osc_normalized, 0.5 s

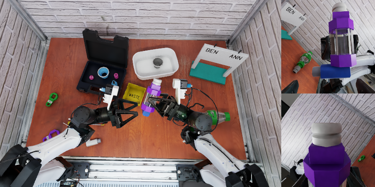R 267 -69 315, 35 89 28, 60 2 -80, 46. L 239 -6 258, 18 -98 11, -63 -3 78, 88. Camera 67 -30 911, 34 0 -94, 2 -100 1

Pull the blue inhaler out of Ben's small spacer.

[0.002, -0.004, -0.003, 0.002, -0.002, -0.006, 0.98, -0.079, -0.015, -0.003, -0.015, 0.005, -0.027, -0.99]
